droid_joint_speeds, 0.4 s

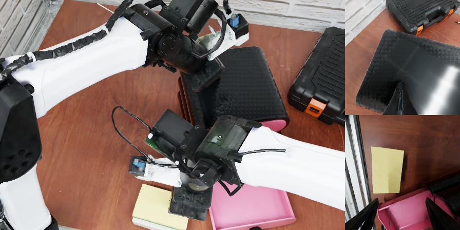R joints 68 101 77 -53 4 -25, 152 38 110, 13 18 -97, 99 2 14, 85. L joints -33 101 88 -40 12 16, 368 16 201, 37 -50 -79, -80 -60 0, 0. Camera -101 24 766, 53 9 -84, 18 -98 1

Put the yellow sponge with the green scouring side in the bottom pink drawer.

[0.06, 0.18, 0.16, -0.03, -0.07, 0.20, 0.00, 0.00, 0.00, -0.01, 0.01, 0.00, 0.00, 1.00]
